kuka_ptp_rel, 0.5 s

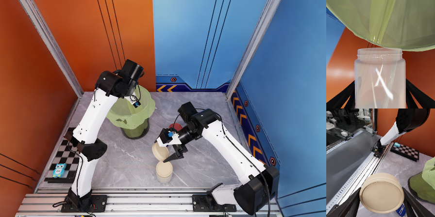R joints 30 79 77 -77 -57 -83, 149 -59 278, -30 79 -53, 90 41 11, 83. L joints -36 127 163 -89 -46 116, 440 135 376, 76 34 -55, -56 78 -29, 83. Camera -117 -61 868, 64 -1 -77, 0 -100 0

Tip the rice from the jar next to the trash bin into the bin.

R: GRIP(72.7)
L: PTP_REL {A1 -0.84, A2 -3.17, A3 -3.75, A4 -0.05, A5 1.77, A6 -4.46}
L: GRIP(73.0)
